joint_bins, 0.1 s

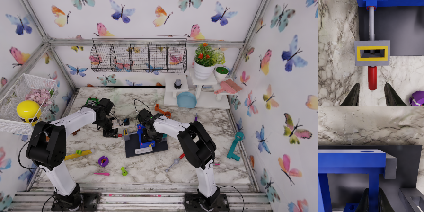R joints 42 115 81 -44 8 29, 324 -43 52, 24 6 -97, 19 -98 -1, 12. L joints -17 105 73 -50 14 61, 330 165 79, 7 -27 -96, -98 -19 -2, 40. Camera -125 -75 881, 63 -1 -77, 0 -100 1

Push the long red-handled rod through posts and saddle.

128 128 128 128 128 128 0 128 129 127 130 128 127 109
